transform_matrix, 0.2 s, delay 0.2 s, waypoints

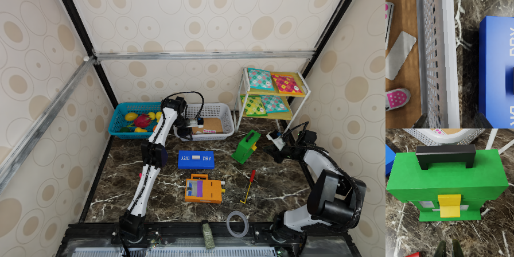R 347 -310 140, 55 56 -62, 72 -70 0, 8. L 463 72 103, -8 -46 -88, -100 0 9, 44. Camera -122 65 875, 64 0 -77, 0 -100 0
right matrix: 0.435 0.716 0.546 0.347 0.444 -0.698 0.562 -0.310 0.784 -0.002 -0.621 0.140; gripper: 0.008
left matrix: 0.040 -0.996 -0.085 0.463 -0.886 0.004 -0.464 0.072 0.463 0.094 -0.882 0.103; gripper: 0.044

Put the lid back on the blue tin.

right matrix: 0.433 0.713 0.551 0.347 0.441 -0.701 0.561 -0.310 0.786 0.000 -0.618 0.140; gripper: 0.007
left matrix: -0.004 -1.000 0.027 0.469 -0.868 -0.010 -0.497 0.090 0.497 -0.025 -0.867 0.178; gripper: 0.045
